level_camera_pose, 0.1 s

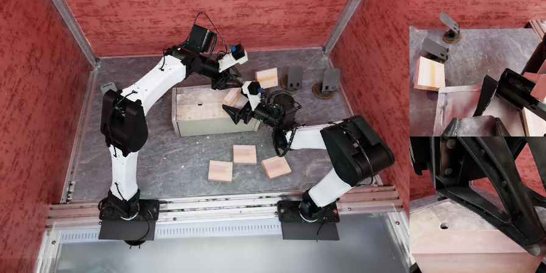R 91 665 491, -81 8 59, 59 -1 81, 86. L 105 607 524, 86 50 2, 2 0 -100, 35. Camera 845, -1 89 46, 100 1 0
R523666373419508559559499581086 L526652381586550502502500400035

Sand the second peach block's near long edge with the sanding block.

R523666373419508559559499581046 L526651380587550502502501400031
